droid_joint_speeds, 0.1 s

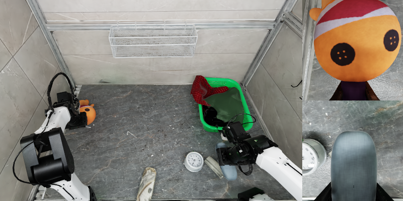R joints 18 58 40 -59 4 15, 181 -263 108, 22 -1 -97, 2 -100 2, 61. L joints 18 97 68 -41 3 6, 369 416 109, 35 6 -94, 20 -98 1, 26. Camera -118 61 860, 65 0 -76, -1 -100 -1

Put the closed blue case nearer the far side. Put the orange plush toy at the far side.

[0.57, 0.48, 0.28, 0.10, 0.12, 0.52, 0.78, -0.13, 0.97, 1.27, -0.31, -0.02, -0.05, 1.00]
